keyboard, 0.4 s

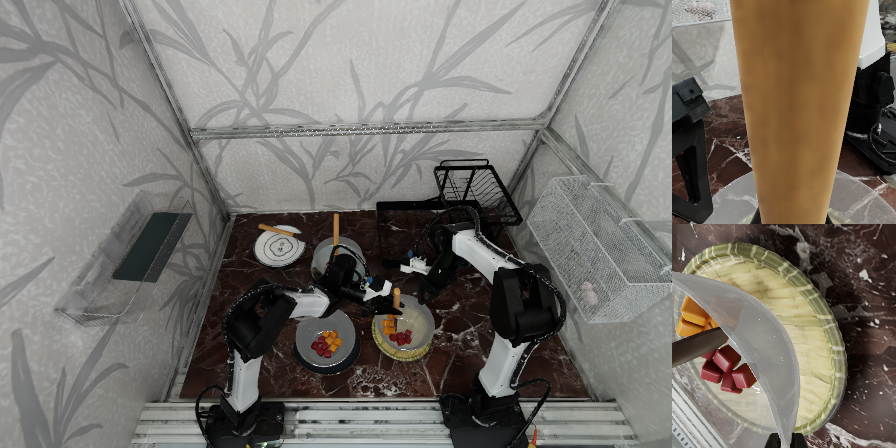R 223 806 407, -37 88 -29, 66 47 59, 5. L 137 747 354, 92 9 -37, -38 6 -92, 17. Camera 904, -3 75 66, 100 4 0

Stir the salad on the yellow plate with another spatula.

R> a1 r1 s1 x4 L> d34 r2 s13 k9 e3 j3 x17
